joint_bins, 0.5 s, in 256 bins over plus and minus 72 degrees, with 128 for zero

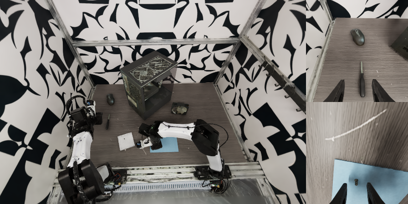R joints 63 118 83 -55 0 -39, 177 32 28, 0 1 -100, 98 20 0, 32. L joints 25 67 41 -9 18 15, 341 393 174, 81 0 -59, 0 -100 0, 45. Camera -105 68 887, 60 -4 -80, -5 -100 1

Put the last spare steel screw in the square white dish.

128 128 128 128 128 128 89 128 128 128 128 128 128 122
